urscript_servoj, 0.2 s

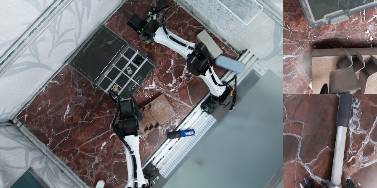R joints 6 138 122 -58 24 67, 534 -323 68, 29 -38 -88, -89 -44 -10, 37. L joints -38 101 86 -66 4 -26, 278 73 132, 7 -14 -99, -22 -97 12, 3. Camera 265 17 1157, 5 -5 -100, -74 -67 0
servoj([0.1040, 2.4033, 2.1212, -1.0051, 0.4216, 1.1686]) # right
rq_move(157) # right
servoj([-0.6548, 1.7674, 1.5061, -1.1481, 0.0644, -0.4538]) # left
rq_move(248) # left

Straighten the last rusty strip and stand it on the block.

servoj([0.1247, 2.4919, 2.2745, -1.1827, 0.5284, 1.2734]) # right
servoj([-0.6854, 1.8126, 1.5540, -1.2706, 0.0171, -0.4623]) # left
rq_move(255) # left
